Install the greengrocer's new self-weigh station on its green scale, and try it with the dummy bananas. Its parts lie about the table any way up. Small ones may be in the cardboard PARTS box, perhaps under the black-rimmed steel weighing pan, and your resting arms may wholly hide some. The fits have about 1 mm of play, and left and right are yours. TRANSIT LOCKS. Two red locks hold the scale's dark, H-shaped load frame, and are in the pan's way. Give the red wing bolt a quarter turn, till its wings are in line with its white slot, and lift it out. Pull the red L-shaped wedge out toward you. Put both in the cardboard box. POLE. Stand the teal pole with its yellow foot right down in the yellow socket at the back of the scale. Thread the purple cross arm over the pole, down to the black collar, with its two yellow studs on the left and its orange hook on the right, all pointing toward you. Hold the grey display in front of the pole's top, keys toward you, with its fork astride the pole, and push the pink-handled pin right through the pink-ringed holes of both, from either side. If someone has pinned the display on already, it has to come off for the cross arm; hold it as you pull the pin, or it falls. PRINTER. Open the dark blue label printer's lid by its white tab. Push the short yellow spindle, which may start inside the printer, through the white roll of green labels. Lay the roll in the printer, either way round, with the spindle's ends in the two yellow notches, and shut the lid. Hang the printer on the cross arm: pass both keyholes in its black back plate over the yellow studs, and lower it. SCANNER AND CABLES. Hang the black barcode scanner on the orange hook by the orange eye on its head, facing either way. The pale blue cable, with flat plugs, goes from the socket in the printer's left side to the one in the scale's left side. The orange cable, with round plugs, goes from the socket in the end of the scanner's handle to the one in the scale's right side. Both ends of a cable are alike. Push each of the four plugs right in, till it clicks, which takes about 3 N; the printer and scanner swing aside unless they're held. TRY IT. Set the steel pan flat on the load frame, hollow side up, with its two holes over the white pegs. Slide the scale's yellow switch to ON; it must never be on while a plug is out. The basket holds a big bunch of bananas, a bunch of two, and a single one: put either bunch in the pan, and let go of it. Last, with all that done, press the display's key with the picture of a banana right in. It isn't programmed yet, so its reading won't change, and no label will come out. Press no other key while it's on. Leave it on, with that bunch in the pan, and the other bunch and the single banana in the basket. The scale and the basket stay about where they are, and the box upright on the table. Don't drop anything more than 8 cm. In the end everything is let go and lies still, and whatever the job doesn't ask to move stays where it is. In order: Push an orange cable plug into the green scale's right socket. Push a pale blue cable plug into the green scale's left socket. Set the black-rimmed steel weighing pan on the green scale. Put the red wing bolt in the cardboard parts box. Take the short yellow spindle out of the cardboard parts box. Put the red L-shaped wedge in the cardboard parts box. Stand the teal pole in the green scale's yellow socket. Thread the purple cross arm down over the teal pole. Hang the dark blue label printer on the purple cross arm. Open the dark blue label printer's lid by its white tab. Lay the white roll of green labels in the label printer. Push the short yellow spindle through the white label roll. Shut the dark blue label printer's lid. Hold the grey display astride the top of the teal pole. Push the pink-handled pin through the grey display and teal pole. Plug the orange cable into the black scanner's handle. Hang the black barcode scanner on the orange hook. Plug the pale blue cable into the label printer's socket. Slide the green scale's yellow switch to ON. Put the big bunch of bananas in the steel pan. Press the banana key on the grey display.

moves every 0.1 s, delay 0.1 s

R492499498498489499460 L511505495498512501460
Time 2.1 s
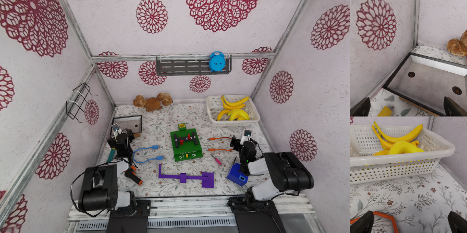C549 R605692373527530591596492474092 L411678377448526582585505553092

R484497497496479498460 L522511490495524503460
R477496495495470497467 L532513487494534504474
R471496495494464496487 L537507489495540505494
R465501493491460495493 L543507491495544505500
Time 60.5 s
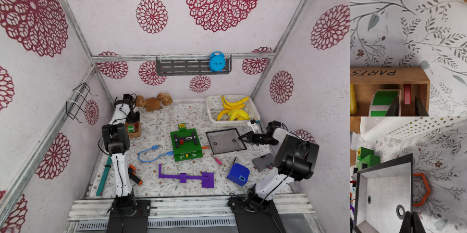C549 R600693372436564542574566512002 L426699413498597524599499510020

L489464494497500501500
L480484483491500501500
L470502476486500502500
L461517470483499502500
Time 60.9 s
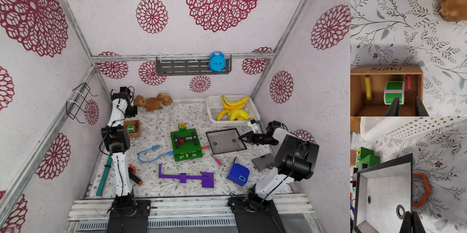C549 R600693372436564542574566512002 L423688413498597525600500510020

L459521469483500502500
L464518472485500502500
L476509482490501502500
L482506486492502502500
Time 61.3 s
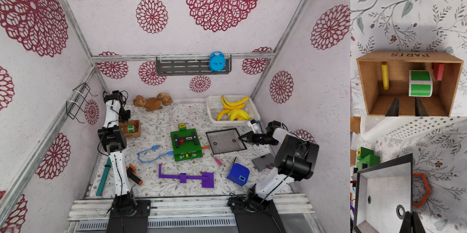C549 R600693372436564542574566512002 L411695406497599511599502512020

L484505487493502502500
L484507486493502502500
L482507487493501502500
L483506489494500502500
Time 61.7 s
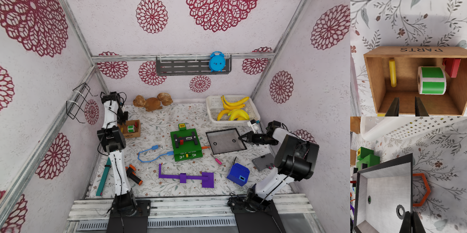C549 R600693372436564542574566512002 L408696403496600506599504510020

L486506490495500501500
L489505489495500501500
L489504490495500501500
L489505489495500501500
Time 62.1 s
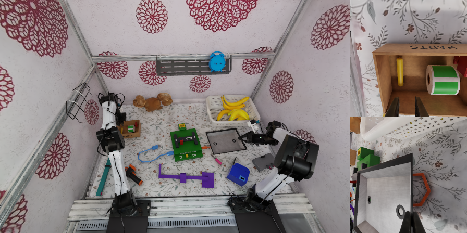C549 R600693372436564542574566512002 L405697402495600504599504510020

L490505491495500501500
L492504492496500501500
L494504493496500501500
L495502494497500501500
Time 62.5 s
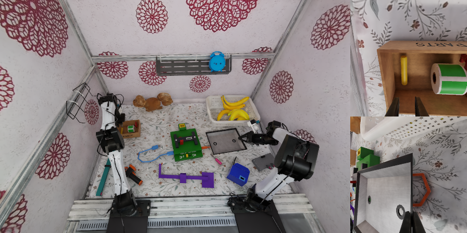C549 R600693372436564542574566512002 L403698401495600502599505510020

L496502494
L496502495
L496502496
L497502496
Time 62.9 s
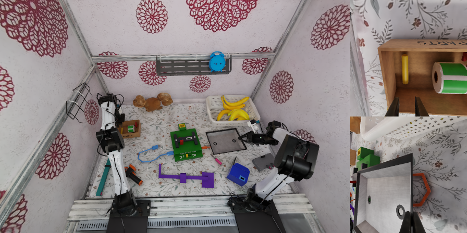C549 R600693372436564542574566512002 L403698400494600501599506510020

L498502497
L500502499
hold
hold
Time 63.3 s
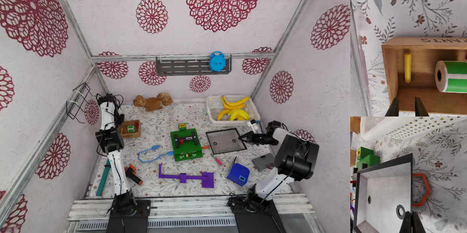C549 R600693372436564542574566512002 L402698399494600500599506510020

hold
hold
hold
L501508501
L500517501500501502500
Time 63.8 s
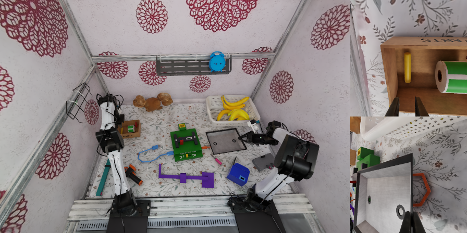C549 R600693372436564542574566512002 L402700399494600498599506510020

L500521503
L497508510506501504500
L495486518512500505500
L494481519513500505500
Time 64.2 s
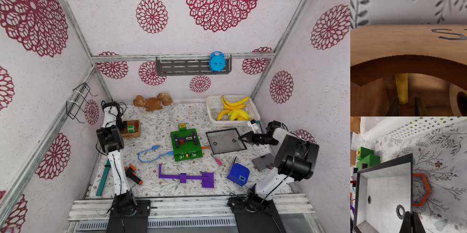C549 R600693372436564542574566512002 L403714395495599489599506509020

L495482516511500504500
L496485513510500503500
L497484511509500503500
L498484510508500503500
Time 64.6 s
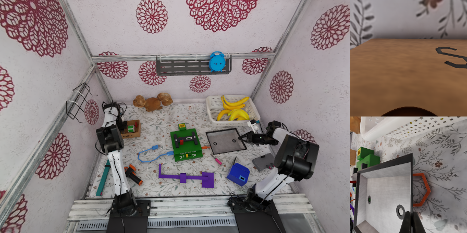C549 R600693372436564542574566512002 L402715397494600493599507509020

L497487510507500502500
L497490510507500502500
L497493510507500502500
L497495509506500502500
